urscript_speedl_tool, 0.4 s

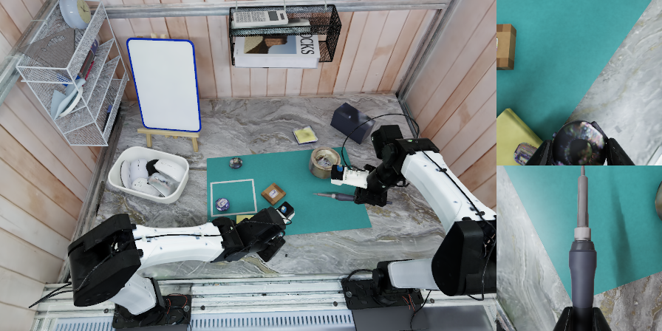R 290 749 392, -21 98 7, 31 0 95, 15. L 53 807 303, 45 81 37, 65 -1 -76, 44. Camera 871, -2 83 56, 100 2 0

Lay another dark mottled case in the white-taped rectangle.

speedl(in_tool([0.027, 0.002, 0.009, -0.01, 0.00, 0.01]), a=5) # right
rq_move(255) # right
speedl(in_tool([0.065, -0.213, 0.051, 0.08, -0.02, -0.07]), a=5) # left
rq_move(168) # left
